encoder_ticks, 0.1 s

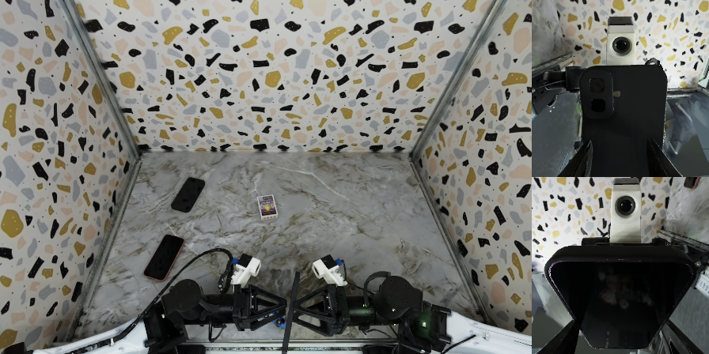R joints 68 36 21 13 -23 90, 44 -14 262, -1 100 -4, 0 -4 -100, 74. L joints -62 35 13 26 27 -93, 55 25 256, 0 -100 6, 0 6 100, 45. Camera -138 62 889, 65 -1 -76, 0 -100 1
2825,2462,2285,2196,1785,3072,74,1343,2450,2198,2341,2359,995,45

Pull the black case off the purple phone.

2824,2462,2279,2197,1787,3073,49,1343,2457,2196,2350,2360,996,46
